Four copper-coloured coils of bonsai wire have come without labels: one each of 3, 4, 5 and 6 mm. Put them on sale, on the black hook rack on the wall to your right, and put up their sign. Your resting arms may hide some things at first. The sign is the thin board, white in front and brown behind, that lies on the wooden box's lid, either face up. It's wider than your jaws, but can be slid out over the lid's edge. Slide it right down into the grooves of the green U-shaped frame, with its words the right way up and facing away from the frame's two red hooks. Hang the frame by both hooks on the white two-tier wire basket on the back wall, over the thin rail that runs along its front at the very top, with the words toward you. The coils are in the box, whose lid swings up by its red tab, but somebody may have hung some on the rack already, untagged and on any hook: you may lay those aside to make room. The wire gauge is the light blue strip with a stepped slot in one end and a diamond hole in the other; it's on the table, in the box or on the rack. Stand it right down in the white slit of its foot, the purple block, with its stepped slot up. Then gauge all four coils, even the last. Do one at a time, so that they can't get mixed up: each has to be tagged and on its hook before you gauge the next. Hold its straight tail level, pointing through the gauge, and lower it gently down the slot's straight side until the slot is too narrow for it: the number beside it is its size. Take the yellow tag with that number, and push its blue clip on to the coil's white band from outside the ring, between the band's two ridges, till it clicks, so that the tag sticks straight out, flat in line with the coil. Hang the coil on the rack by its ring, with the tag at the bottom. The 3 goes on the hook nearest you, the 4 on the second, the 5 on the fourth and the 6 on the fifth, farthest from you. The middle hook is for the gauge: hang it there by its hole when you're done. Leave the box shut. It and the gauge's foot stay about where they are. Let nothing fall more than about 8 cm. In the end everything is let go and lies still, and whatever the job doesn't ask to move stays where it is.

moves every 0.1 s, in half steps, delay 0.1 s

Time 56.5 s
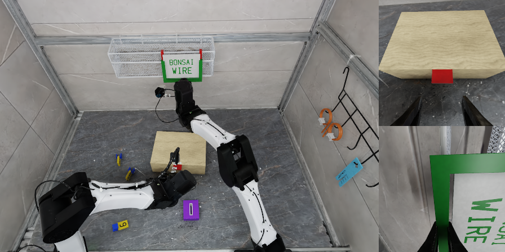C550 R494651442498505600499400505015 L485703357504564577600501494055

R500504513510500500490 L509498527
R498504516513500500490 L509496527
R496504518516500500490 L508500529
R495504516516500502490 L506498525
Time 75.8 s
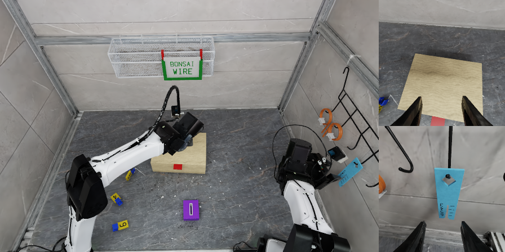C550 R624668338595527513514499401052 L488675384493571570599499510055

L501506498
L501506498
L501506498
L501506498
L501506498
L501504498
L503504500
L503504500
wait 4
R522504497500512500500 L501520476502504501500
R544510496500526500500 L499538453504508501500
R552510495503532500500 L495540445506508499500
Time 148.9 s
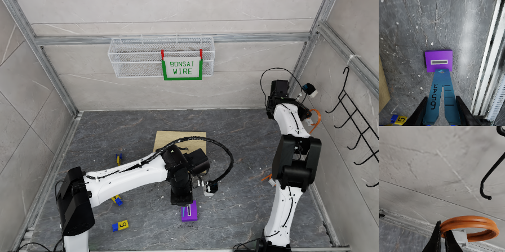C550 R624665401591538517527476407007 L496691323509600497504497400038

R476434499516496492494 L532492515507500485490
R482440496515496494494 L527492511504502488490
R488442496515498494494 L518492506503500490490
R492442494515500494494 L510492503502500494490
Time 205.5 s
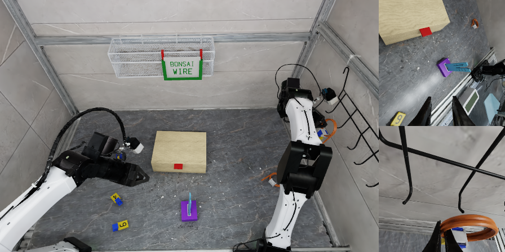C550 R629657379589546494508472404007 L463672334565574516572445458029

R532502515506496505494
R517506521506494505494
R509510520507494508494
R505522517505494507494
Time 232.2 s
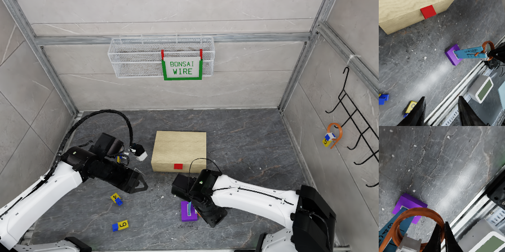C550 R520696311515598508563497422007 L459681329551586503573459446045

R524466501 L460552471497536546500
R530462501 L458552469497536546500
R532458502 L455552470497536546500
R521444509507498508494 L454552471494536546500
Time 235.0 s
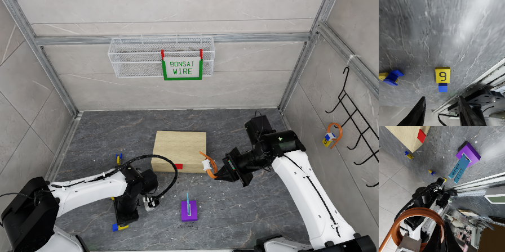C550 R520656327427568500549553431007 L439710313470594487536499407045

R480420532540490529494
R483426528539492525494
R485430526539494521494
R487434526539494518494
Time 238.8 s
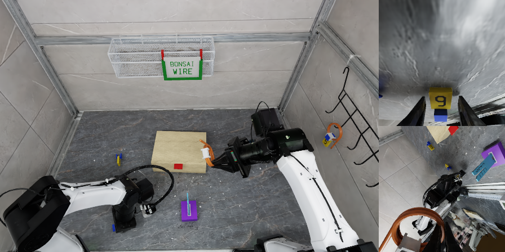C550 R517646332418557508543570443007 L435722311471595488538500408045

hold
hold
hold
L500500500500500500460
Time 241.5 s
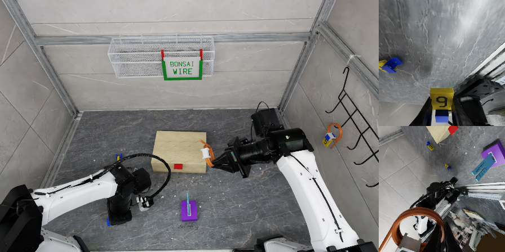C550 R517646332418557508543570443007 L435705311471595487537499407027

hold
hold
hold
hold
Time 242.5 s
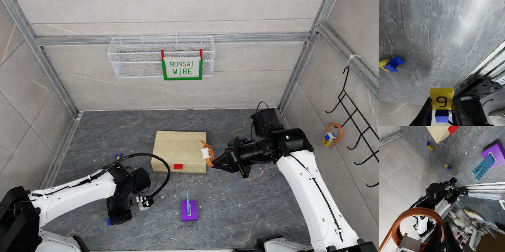C550 R517646331418557508543570443007 L437703312476597491537500407027

L557434509516512454490
L556438506513512454490
L559442506513514454490
L562438508514514453490
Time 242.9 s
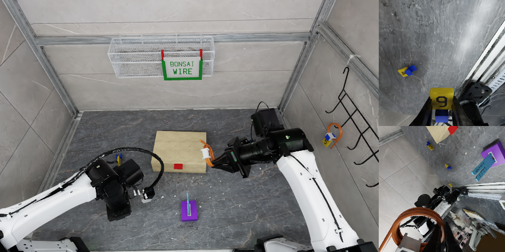C550 R517646331418557508543570443007 L444691313499600501533501406027

L567436512516514451490
L573432517517514447490
L578432521519516444490
L579428522522514443490
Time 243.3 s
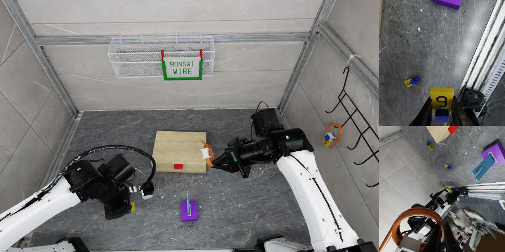C550 R517646331418557508543570443007 L451682314521597507528501404027

L583424525523514442490
L586418527524514440490
L586414530526514439490
L588410531527514437490
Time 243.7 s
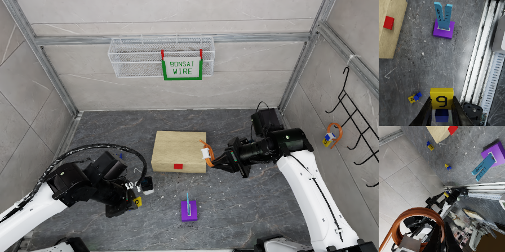C550 R517646331418557508543570443007 L459673314543589513524502403027

L589404532528514436490
L589402532529516434490
L588400531529514434490
L586400530527514434490
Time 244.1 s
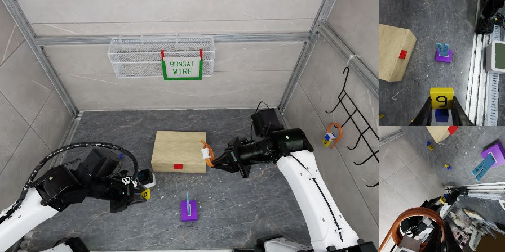C550 R517646331418557508543570443007 L468662317565574518519507402027

L586402527527514434490
L584398526527514434490
L583396525528514433490
L582388522529514431490
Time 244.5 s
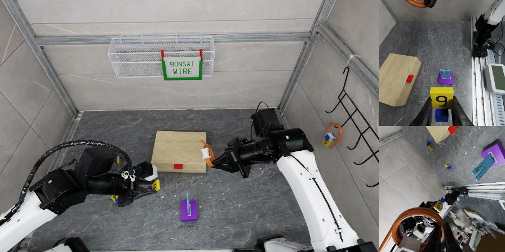C550 R517646331418557508543570443007 L477653320581555520517510402027

L581382521530514430490
L579376516533516429490
L577372515533516429490
L574374513533516429490
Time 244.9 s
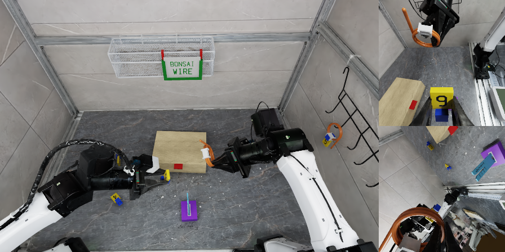C550 R517646331418557508543570443007 L487642322593530520516515403027

L571374510533516429490
L565372508534514428490
L560368504534514428490
L556366501536514426490
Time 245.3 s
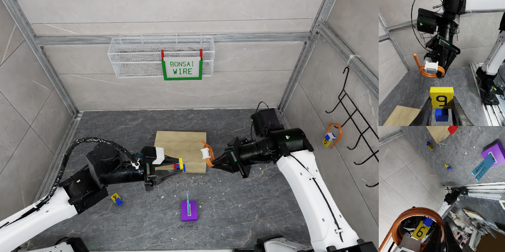C550 R517646331418557508543570443007 L497631326598505517516520403027

L550366499534514425490
L538392497531512435490
L525414494528510446490
L509424489525506456490
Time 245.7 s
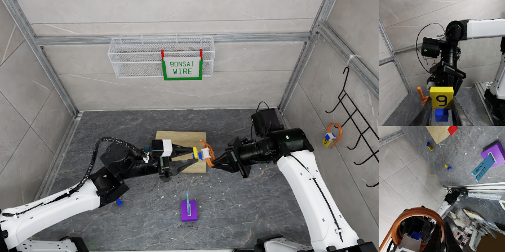C550 R519646333419557511542570442008 L506625329598485513516522404027

R491500495 L501430483525506461490
R486502492499492502494 L501436480525506466490
R485502490497490500494 L501442480523504467490
R484502488496490502494 L503444480522504469490
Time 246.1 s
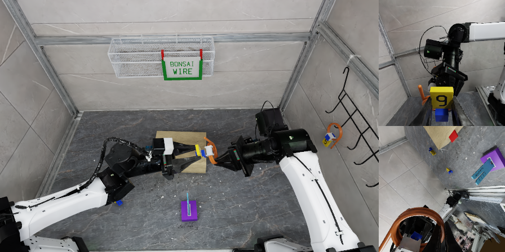C550 R520646334419557513541571443008 L507625330597481512516523404027

R483502486496490502494 L503448480521504471490
R481500485495490503494 L504452482520504472490
R481500485495488503494 L505454481521504473490
R480500484495488503494 L505454481520504475490
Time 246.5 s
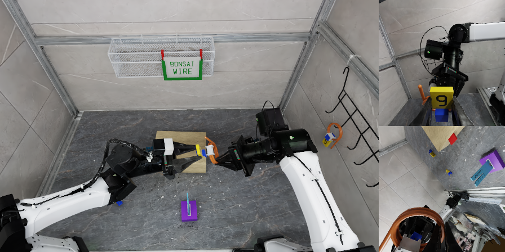C550 R520646334420558514541571442008 L508626331597479512516523404027

R478498483496488505494 L503452480520504475490
R476498481496486505494 L502452478519504476490
R476498481496486505494 L502452478519504476490
R478498480495486506494 L502452478519504476490
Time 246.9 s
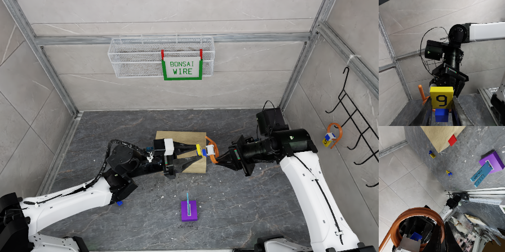C550 R521646334420559515541571442008 L508626331597478511517524404027

R478498480495486506494 L502452478517504478490
R478498480495486506494 L502452478517504478490
R478498480495486506494 L502452478517504478490
R478498480495486506494 L502452478517504478490
R478498480495486506494 L502452478517504478490
R478498480495486506494 L502452478517504478490
R478498480495486506494 L502452478517504478490
R478498480495486506494 L502452478517504478490
R478498480495486506494 L500500500500500500490
R478498480495486506494
R478498480495486506494
R480498484496488505494 L501494498
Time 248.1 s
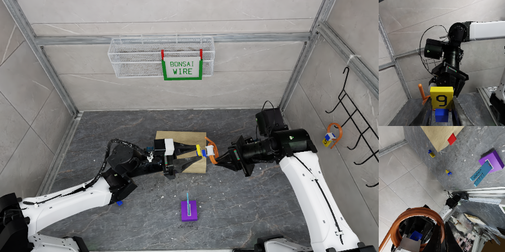C550 R520647334420559513542570442008 L508627331597480511516523404027

R483496486496490505494 L503492500504500495490
R483496486498490506494 L503490500505500494490
R483494486498490506494 L504490498505498494490
R483494486498490506494 L504490498505498494490
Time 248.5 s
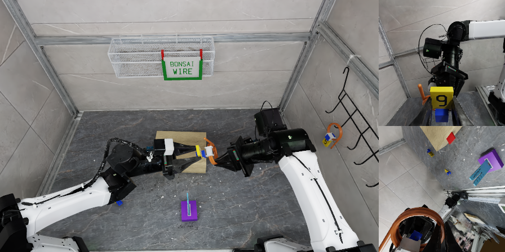C550 R520647334420559513542569442008 L507627331598481511515523404027

R484494488498490506494 L497480495503498492490
R484494488498490506494 L492470491503498492490
R484494488498490506494 L484460488503498492490
R486492489498492506494 L481450485506498492490
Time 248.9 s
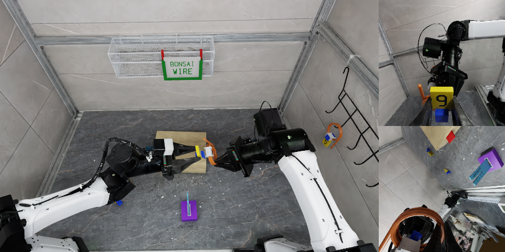C550 R519647333420559511543569442008 L507627330598483511514522403027

R491494493498494506494 L484444485510498487490
R497494498 L488438486514498483490
R503498502 L496434489516500477490
R505500504 L500428487518500474490
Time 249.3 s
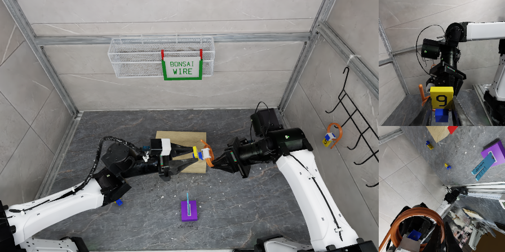C550 R517646331418557507543570443008 L505626329598484511514521403027

R505498504 L502422484522500469490
R505500504 L505414484523500465490
R503500505 L506412482525500461490
L508412481527502460490
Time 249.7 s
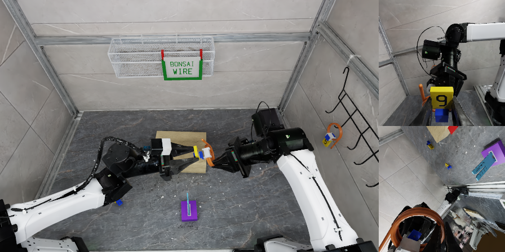C550 R518646332418556508542570442008 L506626330598482511515521403027

L506414479527502463490
R495506496 L507420478525504466490
R494506495 L507426478523504467490
R492508494 L506432479522504469490
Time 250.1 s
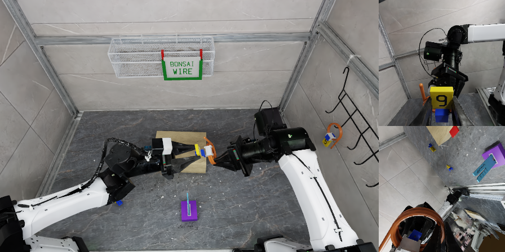C550 R519645333418556510541571442008 L507625330597479511516523404027

R491508493 L507432478522504469490
R489508491 L506438479521504471490
R490508490500494497494 L508444481520504472490
R489508488500494497494 L506444479520504472490
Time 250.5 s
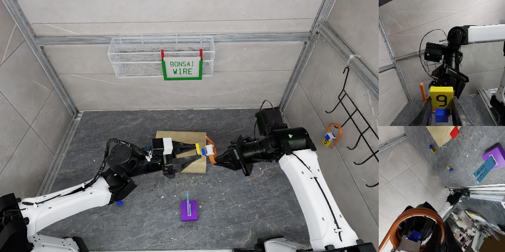C550 R519645333418556511540571442008 L507625331597477511516524404027

R489508488500494497494 L506444479518502474490
R489508488500494497494 L505444478518502474490
R487508487497494498494 L505446478517502475490
R487508487497494498494 L505446478517502475490
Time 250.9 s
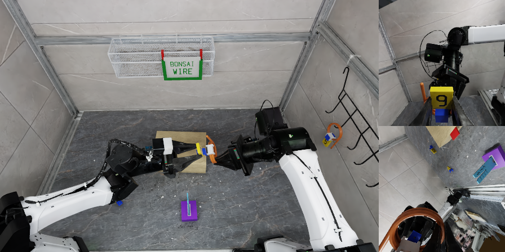C550 R519645334418556512540571443008 L508625331597476511516524404027

R487508487497494498494 L505446478517502475490
R487508487497494498494 L505446478517502475490
R487508487497494498494 L505446478517502475490
R487508487497494498494 L505446478517502475490
R488508486497494498494 L505446478517502475490
R487508487498494496494 L503446477517502475490
R487508487497494498494 L503446477517502475490
R488508486497494498494 L503446477517502475490
R488508486497494498494 L503446477517502475490
R487508487497494498494 L500500500500500500490
R488508486497494498494
R488508486497494498494
R489506488498494499494 L503496500
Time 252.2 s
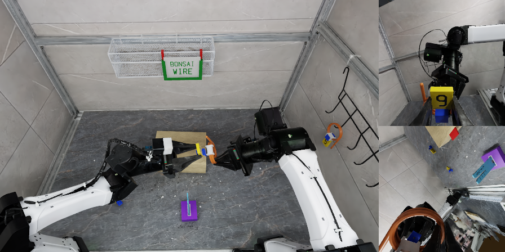C550 R519646333418557511541571443008 L507625331597477510515524404027

R490504490 L504496501
R490504490 L504494501
R490502490 L504494501504498495490
R490502490 L503492500504498495490
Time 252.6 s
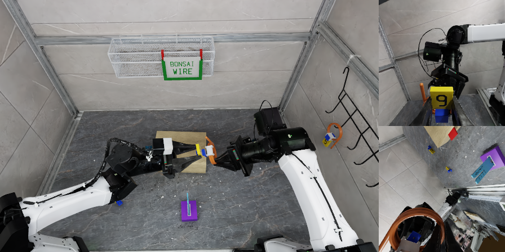C550 R519646333419557511542570442008 L507626331597478510515523404027

R490502490 L503492500504498495490
R489502491 L502492501502498494490
R489502491 L490496500502498494490
R490502490 L477500500504498495490
R491502493 L467504500504498495490
R494502495 L461506497504498495490
R503502502 L462494490506500492490
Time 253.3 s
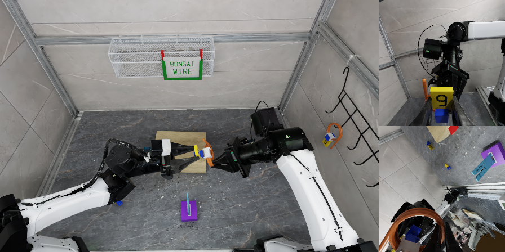C550 R517646331418556507544571444008 L505629332597481512516522404027

R508504506 L464476481509504489490
R507504508 L470460476511506486490
R505504507 L475454477512506484490
R505502507 L479452475514504486490
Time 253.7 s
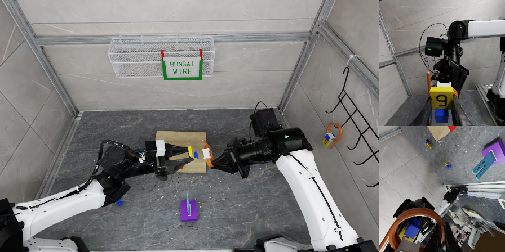C550 R517646331418557506544570444008 L502628331597480511515522404027

R505500507 L480450477515504484490
R503500505 L479446475515504484490
R502500504 L480444477515504484490
L481440475516504482490
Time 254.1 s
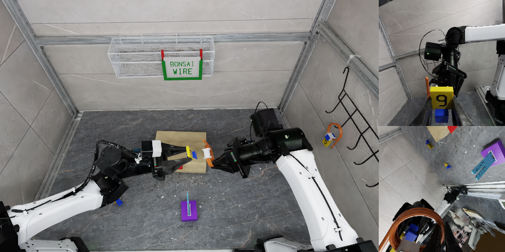C550 R517646331418557507543570444008 L501626329597478509515524404027

L481436475516504482490
L487436477516504482490
L493436479515504484490
L502440481514504486490
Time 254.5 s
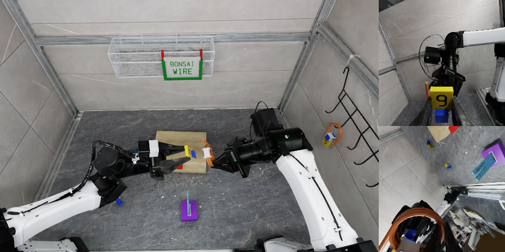C550 R517646332418557508543570444008 L500622328597476508515526404027

L508448483513504487490
L516456487510502487490
L519466492509502489490
L521474499506500492490
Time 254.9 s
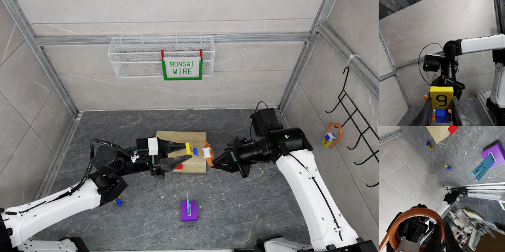C550 R517646332418557508544570444008 L502618326596473505513527405027

L520476501506498492490
L519474502507498491490
L519476502509496489490
L518478504510496490490
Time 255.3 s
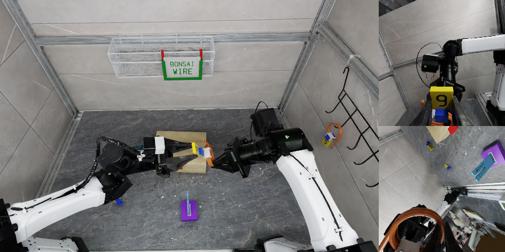C550 R517646332418557508544570444008 L506618327596474505512526404027

L514478501510498490490
L508472499512498489490
L508472499512498489490
L511472499510498487490
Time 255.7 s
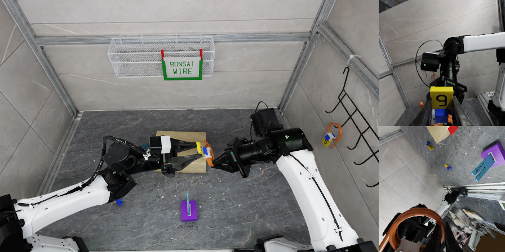C550 R517646332418557508544570444008 L508619328597475506513526404027

L510470497510498487490
L505470497510498487490
L498468496513498487490
L497466495513498487490
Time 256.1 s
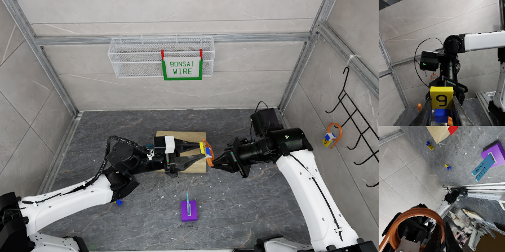C550 R517646332418557508544570444008 L510620328597475506513525404027

L497466495513498487490
L497468495510498487490
L497474495509500489490
L497484498506500492490
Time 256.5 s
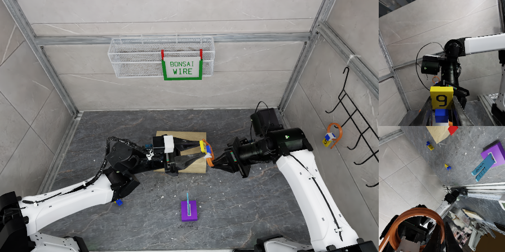C550 R517646332418557508544570444008 L510617328596471506514529405027

L498492499
hold
hold
hold
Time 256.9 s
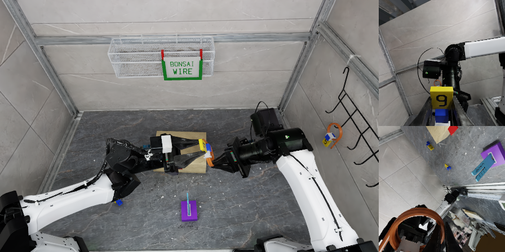C550 R517646332418557508544570444008 L509615328595469505515530406027

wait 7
L499510502
L500514503502498501490
L499520504504498501490
L498526506507498501490
L499528507
L500528503
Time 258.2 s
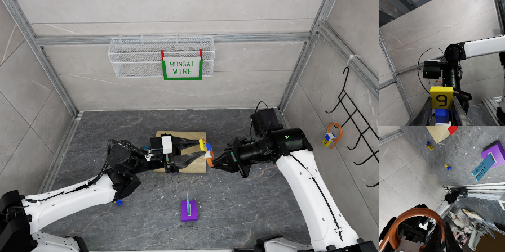C550 R517646332418557508544570444008 L510617328595468505516532407027

L500526503
L499524502
L499524502
L499524502
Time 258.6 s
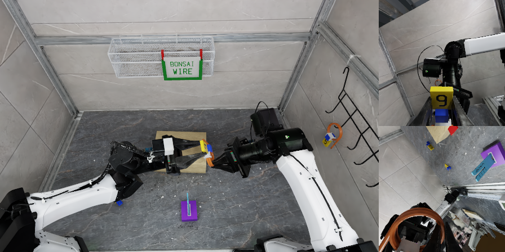C550 R517646332418557508544570444008 L510618328595468505516533407027

L499522502
L499522502
L498520503
L498520503
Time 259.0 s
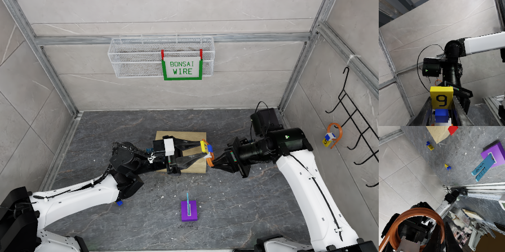C550 R517646332418557508544570444008 L511618329595468505516533407027

L497520500
L496518502
L496518502
L496518502
L497516500
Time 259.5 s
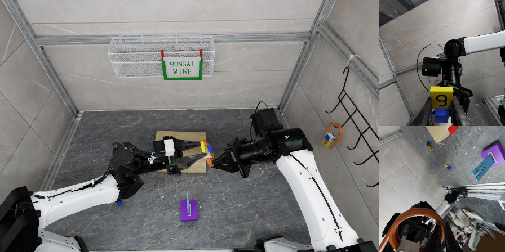C550 R517646332418557508544570444008 L510620329595468505516533407027

L499510502
hold
hold
hold
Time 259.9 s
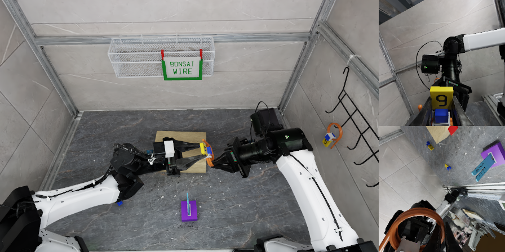C550 R517646332418557508544570444008 L510621329595469504515533407027

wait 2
R500498500
R502498501 L499502502
L498504503
R503498502 L498504503
R503500502500502500494 L498504503497498500490
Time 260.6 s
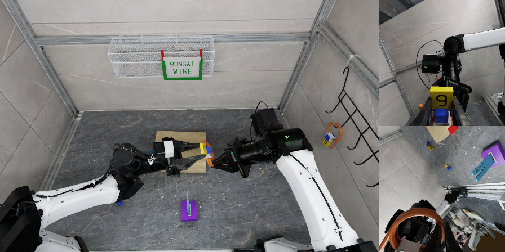C550 R517646332418557508543570444008 L510621329595469505516533407027

R503500502 L500502503
hold
hold
hold
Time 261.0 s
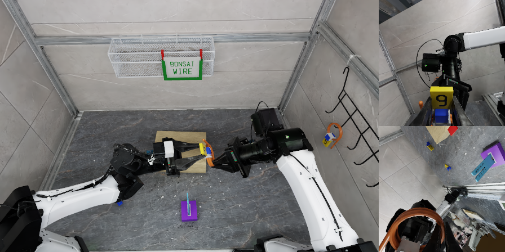C550 R518646332418557508543570443008 L510622329595469505516533407027

hold
L500502503
L502504504
L503506505499500502490
L505508507
L505510507498500503490
L503508505
L505508504
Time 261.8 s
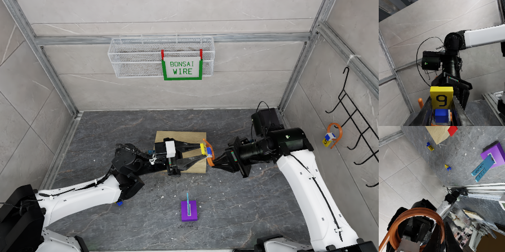C550 R518646332418557509543570443008 L510623330595470505516533407027

L505510504498500503490
L505508504
L503506502
L503504502
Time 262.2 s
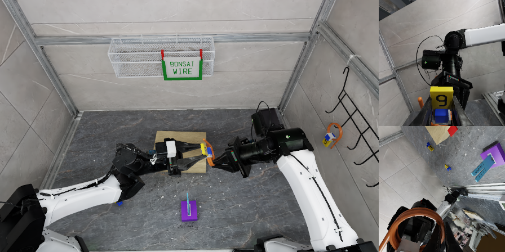C550 R518646332418557509543570443008 L511624330595470506516532407027

L503506502
L503506502
L503506502
L503504502
L503504502
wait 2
L503506502
L505512504498500503490
R498496499 L506516505496500505490
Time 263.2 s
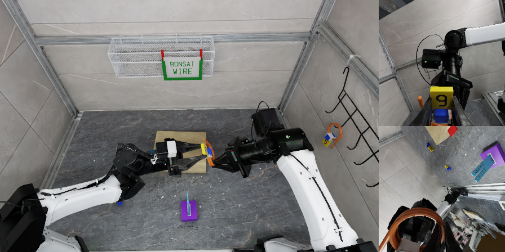C550 R518647332419557509543570443008 L511624331595471506515532407027

R497494498500498503494 L508520506493500505490
R495490496 L509524507492500507490
R495488496501498506494 L508530509491500508490
R494484495502496507494 L510534510490500510490
